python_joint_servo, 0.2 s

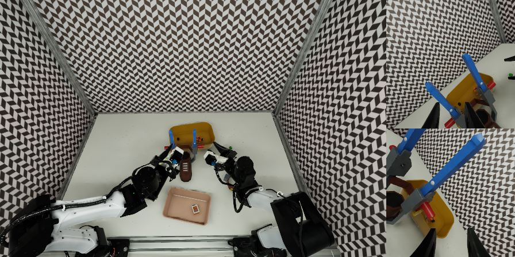R joints 18 78 19 57 -15 -49, 346 -139 194, 83 56 -4, 40 -53 75, 35. L joints -59 76 37 39 -36 31, 292 18 272, 92 -39 -1, -34 -79 -51, 29. Camera -114 -56 892, 63 0 -77, -1 -100 -1
right.servo_j([0.314, 1.357, 0.340, 0.992, -0.270, -0.863])
right.gripper.move(0.035)
left.servo_j([-1.026, 1.327, 0.654, 0.678, -0.635, 0.549])
left.gripper.move(0.029)

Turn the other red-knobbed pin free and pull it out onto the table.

right.servo_j([0.164, 1.566, 0.372, 1.270, -0.639, -1.048])
right.gripper.move(0.036)
left.servo_j([-1.140, 1.456, 0.909, 0.308, -0.931, 0.196])
left.gripper.move(0.028)
